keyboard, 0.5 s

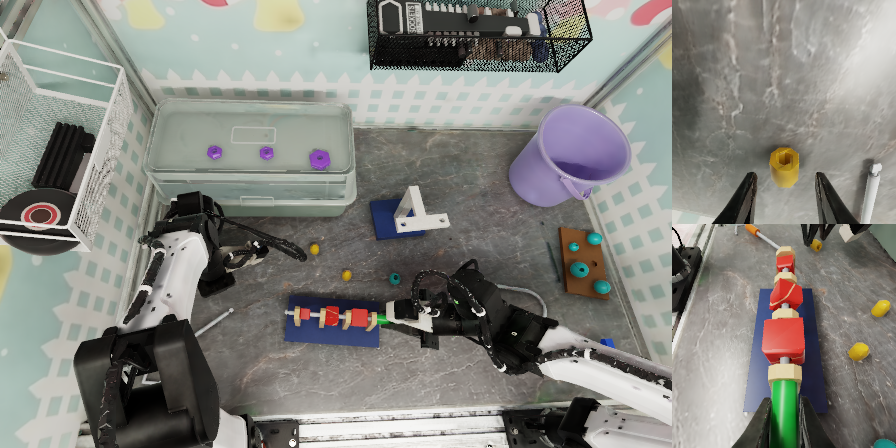R 148 665 89, -82 57 6, 6 -1 100, 19. L -210 721 180, -9 100 -2, 45 3 -89, 38. Camera 750, 6 91 40, 100 -7 0

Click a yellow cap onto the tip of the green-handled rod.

R> x19 L> f1
